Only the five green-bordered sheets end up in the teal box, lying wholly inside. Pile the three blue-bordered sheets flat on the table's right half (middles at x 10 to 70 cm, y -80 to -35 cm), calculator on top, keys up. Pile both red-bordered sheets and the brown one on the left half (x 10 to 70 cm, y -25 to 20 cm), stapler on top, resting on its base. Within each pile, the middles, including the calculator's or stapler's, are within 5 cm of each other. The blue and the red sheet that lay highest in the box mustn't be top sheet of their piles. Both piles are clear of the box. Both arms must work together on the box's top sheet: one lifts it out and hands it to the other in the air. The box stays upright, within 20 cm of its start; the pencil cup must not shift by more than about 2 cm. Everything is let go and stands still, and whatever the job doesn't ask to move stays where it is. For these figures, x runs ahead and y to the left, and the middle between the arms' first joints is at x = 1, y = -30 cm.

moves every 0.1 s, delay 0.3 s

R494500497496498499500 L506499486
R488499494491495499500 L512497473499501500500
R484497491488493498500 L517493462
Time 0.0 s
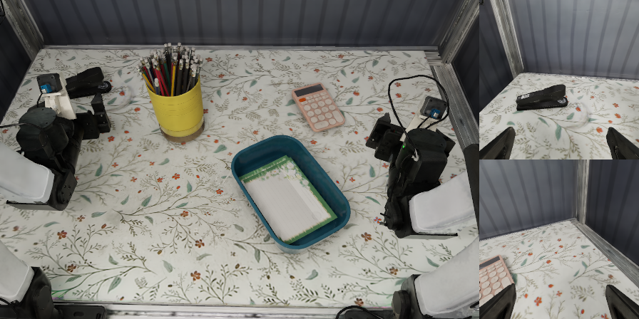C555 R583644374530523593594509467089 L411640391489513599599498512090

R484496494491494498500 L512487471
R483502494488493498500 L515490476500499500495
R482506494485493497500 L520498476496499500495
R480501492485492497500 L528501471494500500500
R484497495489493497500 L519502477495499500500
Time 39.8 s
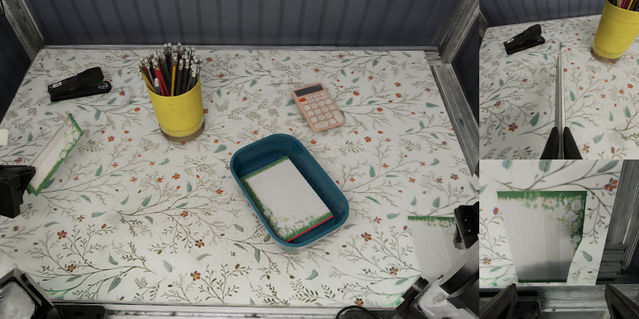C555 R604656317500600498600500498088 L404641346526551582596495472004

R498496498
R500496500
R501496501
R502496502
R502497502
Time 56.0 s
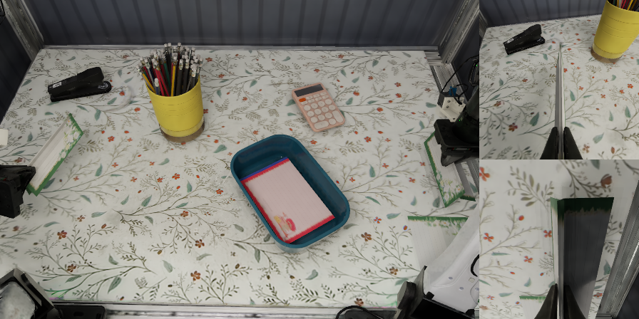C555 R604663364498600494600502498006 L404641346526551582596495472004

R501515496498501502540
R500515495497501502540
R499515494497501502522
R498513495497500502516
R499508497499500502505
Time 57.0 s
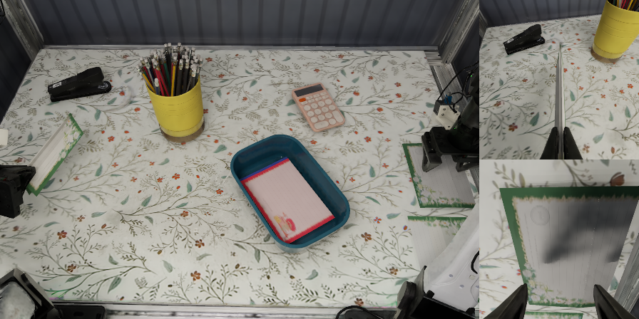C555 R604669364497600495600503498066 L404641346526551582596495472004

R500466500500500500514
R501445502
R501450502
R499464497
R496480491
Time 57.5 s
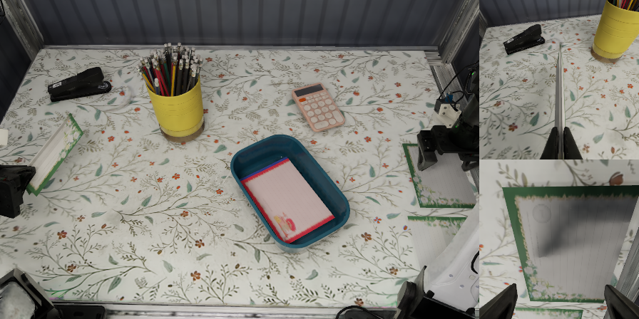C555 R604666364497600494600503498088 L404641346526551582596495472004

R497487493
R499488497
R499488499
R500488500
R501489502
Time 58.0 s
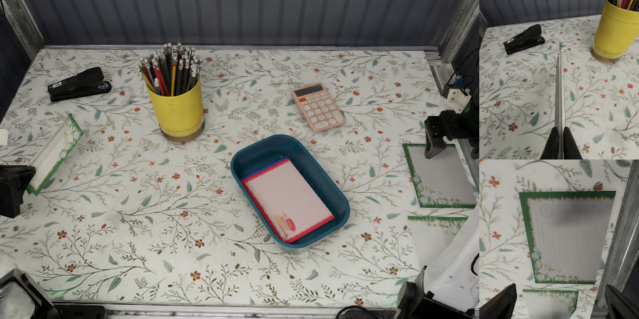C555 R604658365496600494600504498088 L404641346526551582596495472004

R501493503
R501498502
hold
hold
hold
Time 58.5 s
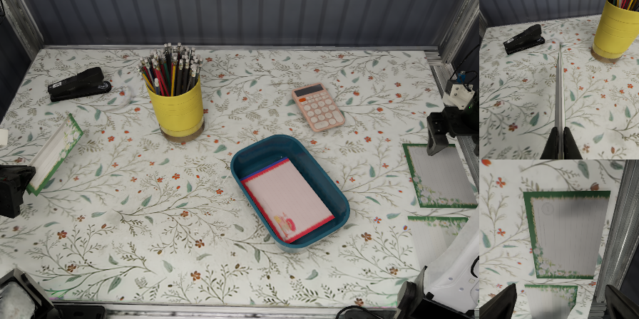C555 R604655365497600495600503498088 L404641346526551582596495472004

R485501496500497500500
R471501492500495500500
R460501488500493500500
R465501492500494499500
R467502493500495499500
R466504491500495499500
R460505488500494500500
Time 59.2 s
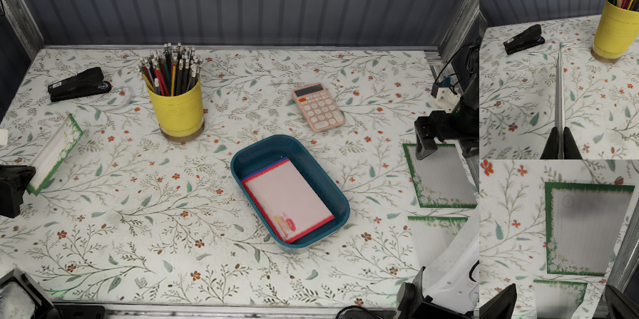C555 R596654362497600495600503505088 L404641346526551582596495472004

R468504491500495499500
R469503492500496499500
R467504491500496499500
R460505488499495499500
R469504490500496499500
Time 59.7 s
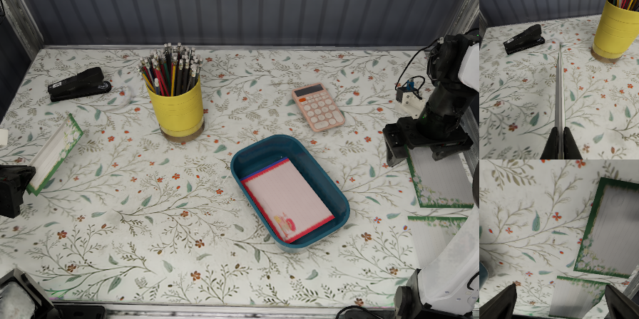C555 R581654359498600495599503515088 L404641346526551582596495472004

R469504491500497499500
R468505489500497499500
R460505488500495499500
R469504490500496499500
R470504491500497499500
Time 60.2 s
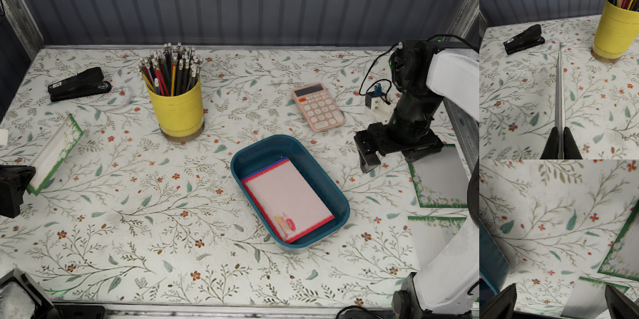C555 R567654356498600494597503524088 L404641346526551582596495472004

R468505490500497499500
R461505488500495499500
R469505490500496499500
R471505491500497499500
R468505491500497499500
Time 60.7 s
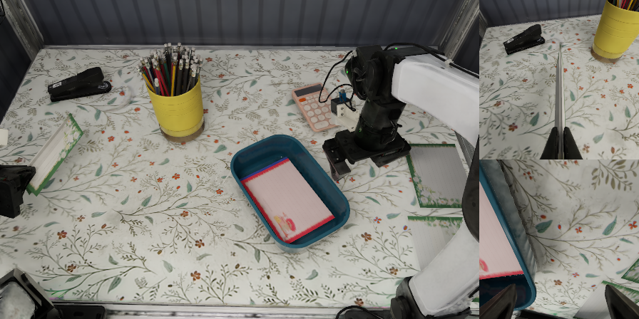C555 R552654352499600494594503534088 L404641346526551582596495472004

R462505490500496499500
R468505492500496499500
R473505497500498499500
R477506499500499498500
R477507498500499498500
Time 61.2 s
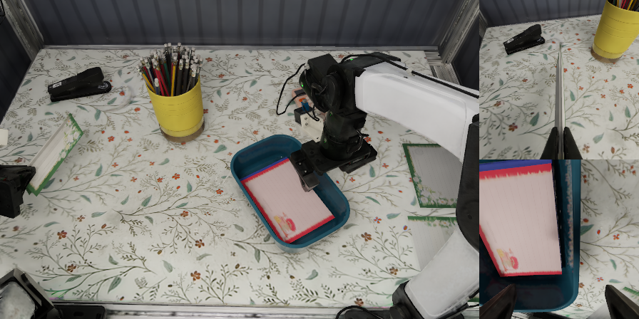C555 R537654347499600494590503544088 L404641346526551582596495472004

R480508497500499498500
R485507499499500498500
R488507501500500498500
R489507502
R490507500500499498500
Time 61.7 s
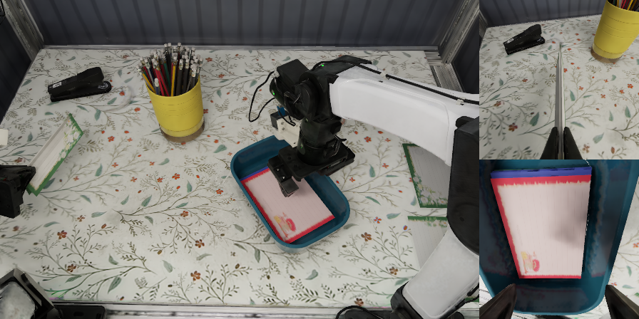C555 R528654345499600495587503548088 L404641346526551582596495472004

R489507500
R489507501
R492508501
R495508502
R497508502
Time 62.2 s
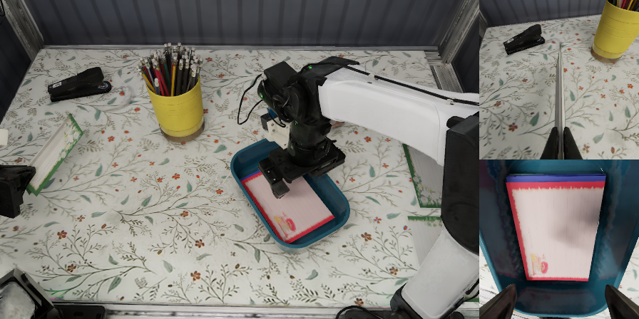C555 R524653344499600495586503550088 L404641346526551582596495472004

R498508503
R498508503
R498508503
R498506502
R499503502
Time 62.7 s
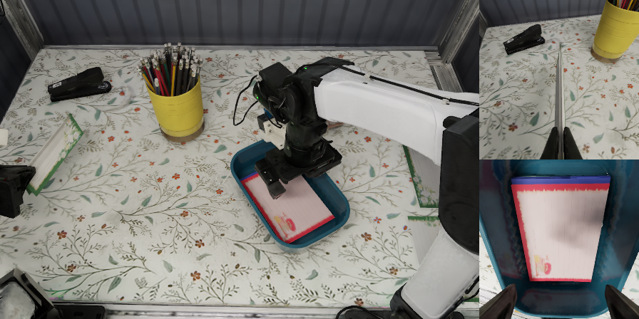C555 R522654344499600495587503550088 L404641346526551582596495472004

R500500502
hold
hold
hold
hold
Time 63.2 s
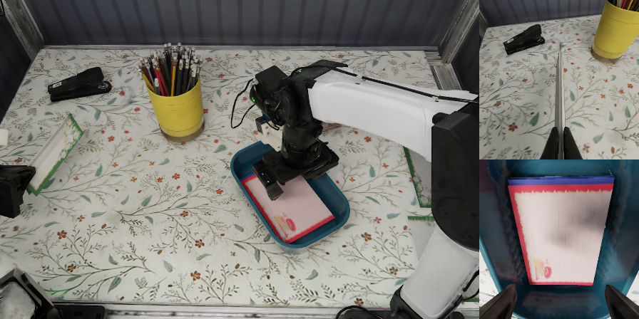C555 R522655345500600494587502550088 L404641346526551582596495472004

hold
R499514502499499500500
R498526503
R498528502
R500530500
R500526501
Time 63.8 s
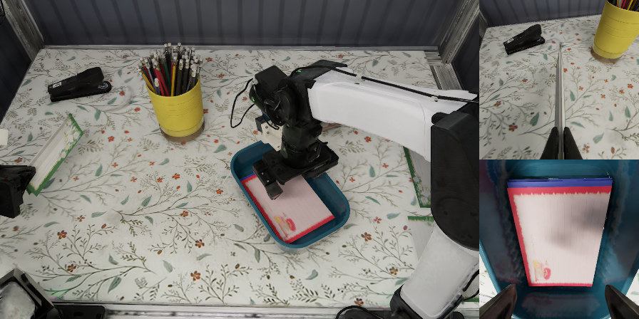C555 R522656345501600495587502549088 L404641346526551582596495472004

R500525501
R501523500
R502520499
R502514499
R503512498
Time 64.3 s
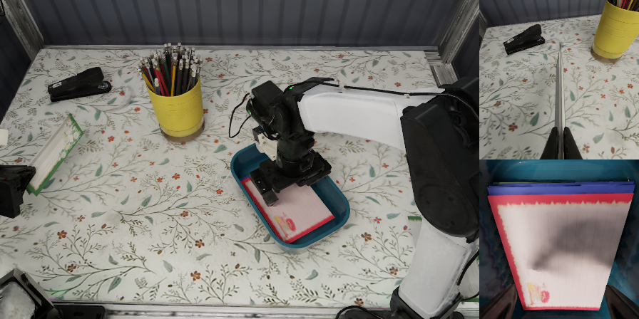C555 R521666347501600495587502549088 L404641346526551582596495472004

R504512497
R505512496
R505512495
R506512494498498498500
R507513492497498498500
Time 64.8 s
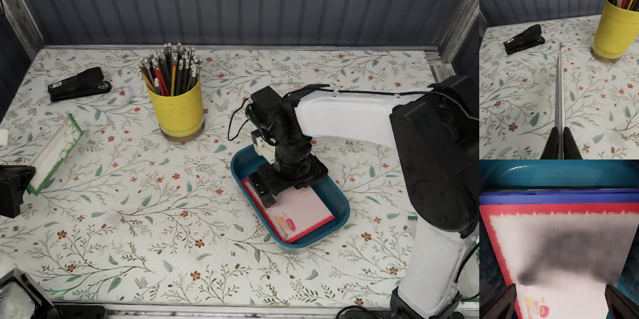C555 R520669348500600496587502549088 L404641346526551582596495472004

R508512492497499498500
R507509493497499498500
R506508494497499498500
R506508493497499498500
R506507494497499498500
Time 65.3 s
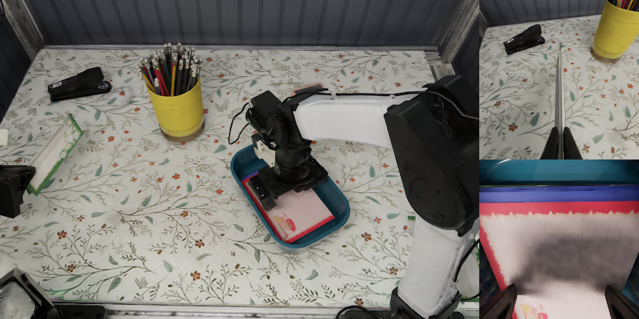C555 R520671347500600496587502550088 L404641346526551582596495472004

R506507494497499498500
R506507494497499498500
R506507494497499498500
R505506494497499498500
R504506494
R504505495
R504505495
R504505495
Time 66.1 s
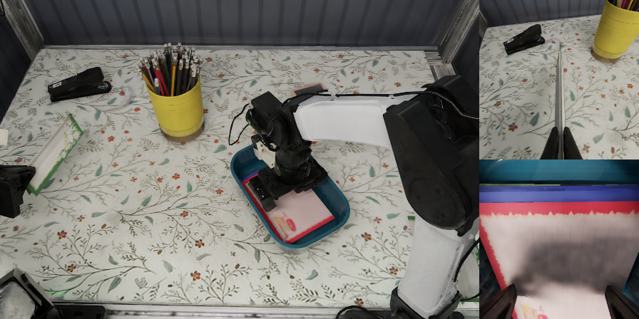C555 R520672347500600496586502550088 L404641346526551582596495472004

R504505495
R504505495
R504504495
R503504495
R503504495
R503504495
R504504495
R509507488494500496500
R514510480491500494500
R519510472489500492500
R524510465487500491500
R526509463487500491500
R527508463488500492500
R525508465489500492488
R524508466489500492488
R523508467489501492477
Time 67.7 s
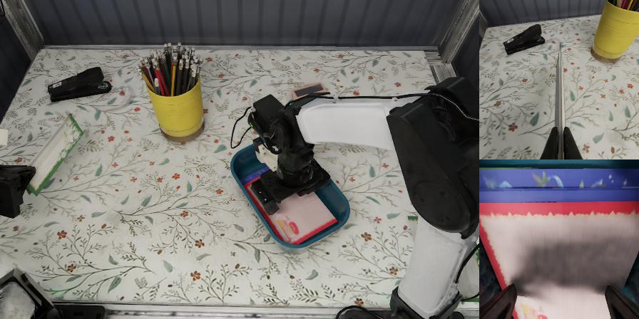C555 R522672345501600495586502551088 L404641346526551582596495472004

R523509468489501492484
R516509476492501494476
R510509486495501496484
R505507491496501497476
R501505497499501499484
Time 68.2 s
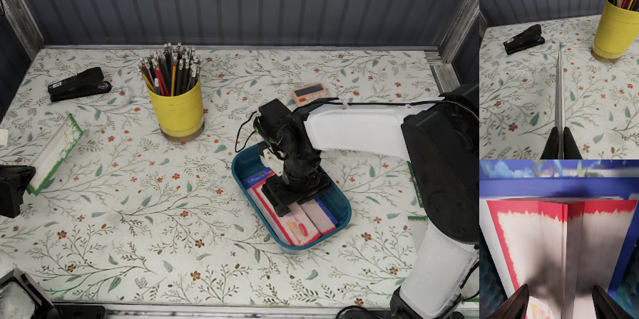C555 R524671342501600496586502551060 L404641346526551582596495472004

R502505496498501499476
R501505496498501499483
R501504495498501499478
R501503495498501499487
R501504495498501499487
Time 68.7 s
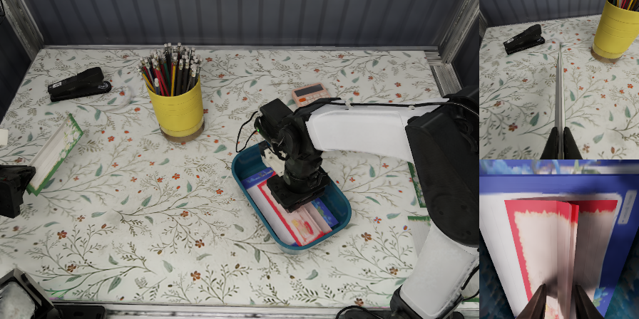C555 R524671342501600496586501551024 L404641346526551582596495472004

R501505495498501499493
R502504496498501499495
R502503496498501499495
R501482497498501499495
R499461499499501500495
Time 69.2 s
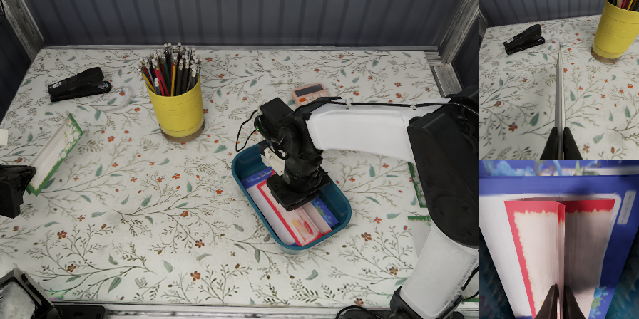C555 R524670342500600496586502551006 L404641346526551582596495472004

R499439499
R497422502
R498435501502501503495
R500455496502501502495
R503476493
R501483496
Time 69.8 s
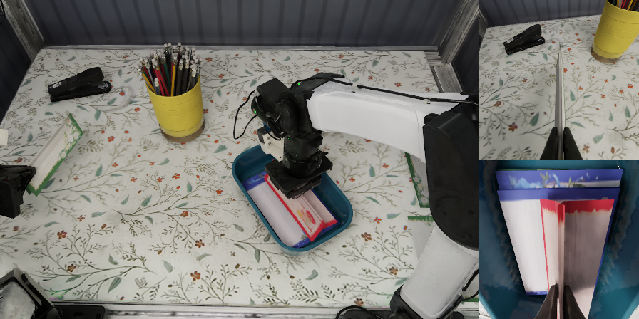C555 R523658343502600494586501551006 L404641346526551582596495472004

R497483500503501503495
R495483502504501504495
R495483503504501504495
R495486503504501504495
R497492502502501503495
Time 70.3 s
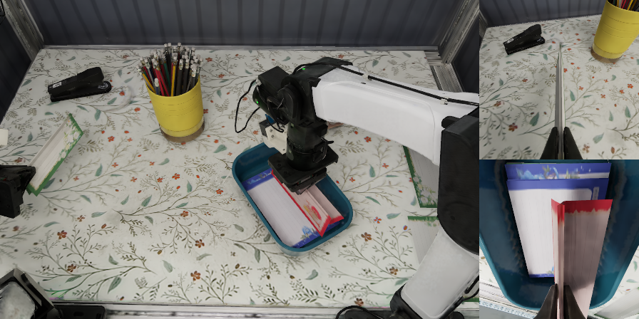C555 R525653341504600491586501551006 L404641346526551582596495472004

R499499500
R499501500
hold
hold
hold
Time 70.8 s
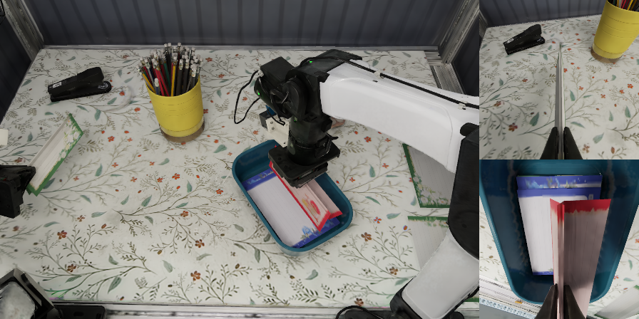C555 R524649342501600495586501551006 L404641346526551582596495472004

hold
hold
hold
hold
hold
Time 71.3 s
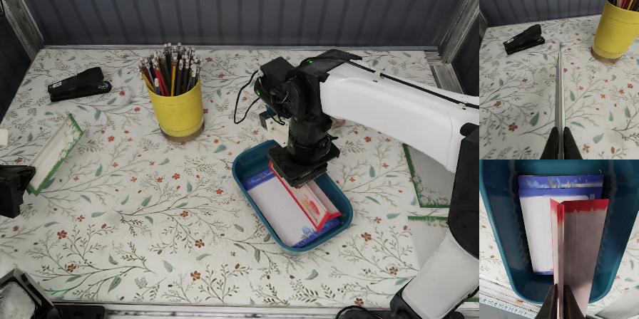C555 R524649342501600495586502551006 L404641346526551582596495472004

hold
hold
hold
hold
hold
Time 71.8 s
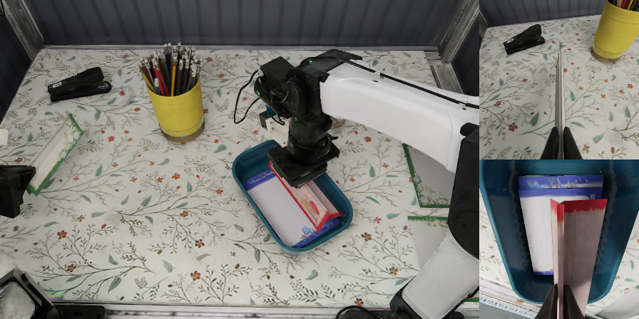C555 R524649342500600495586502551006 L404641346526551582596495472004

hold
hold
hold
hold
hold
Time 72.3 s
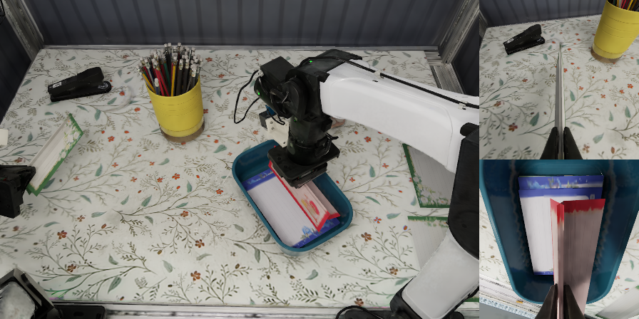C555 R524649342501600495586502551006 L404641346526551582596495472004

hold
hold
hold
hold
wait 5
R490488502500495500495
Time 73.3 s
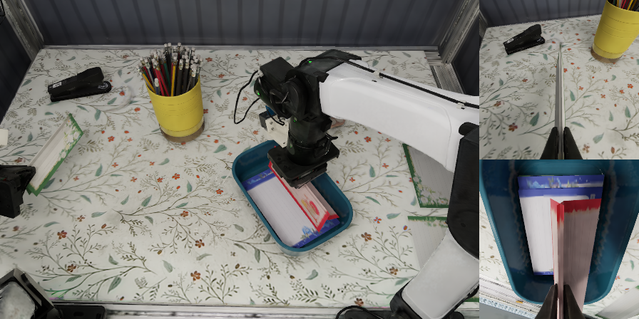C555 R524649342501600495586502551006 L404641346526551582596495472004

R480476504500491500495
R468478505501484500495
R463488501499479498495
R474500495497482496495
R474504497497481496495
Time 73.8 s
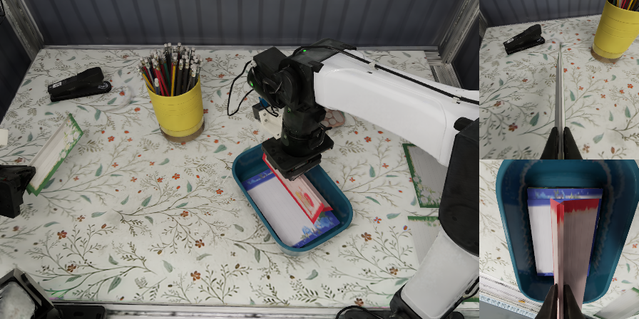C555 R519644345499600497584502554006 L404641346526551582596495472004

R471502499498479497495
R474499501499482498495
R470500501499480498495
R469501500499479498495
R474501500499481498495
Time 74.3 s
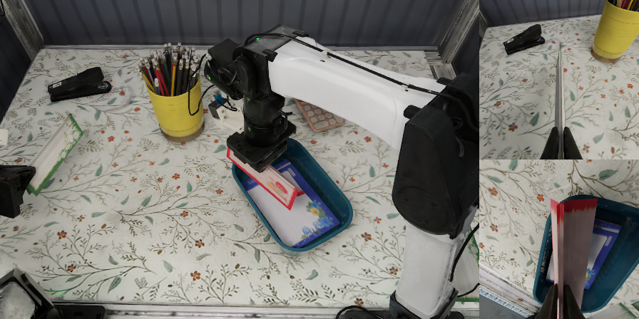C555 R504643347501600496569502572006 L404641346526551582596495472004

R471502499499480498495
R470502499498478497495
R474501500499481497495
R472503499499479498495
R472503497500478498495
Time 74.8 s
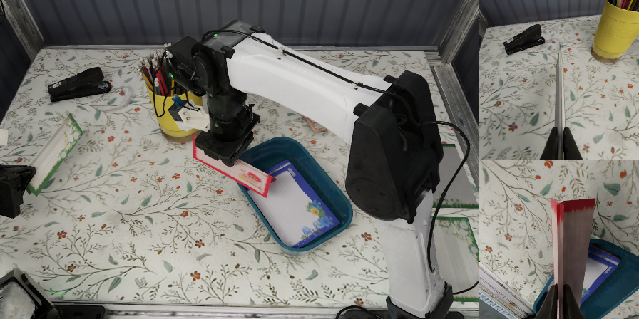C555 R490643350501600497551502586006 L404641346526551582596495472004

R475501499501481499495
R479503497501483500495
R484504496501484500495
R482504499502484501495
R479505500503484502495
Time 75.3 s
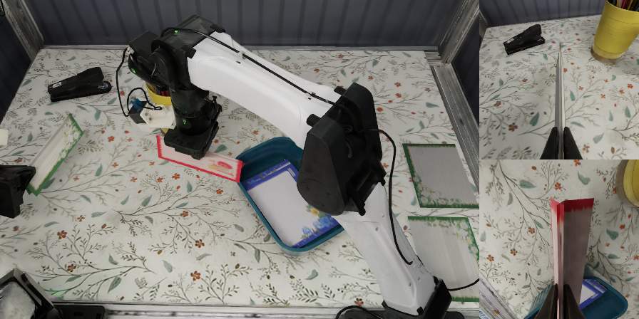C555 R476643352499600500530500595006 L404641346526551582596495472004

R474515499502483500495
R472525499501482499495
R479538499499486496495
R491547496496491493495
R498543495496495493495
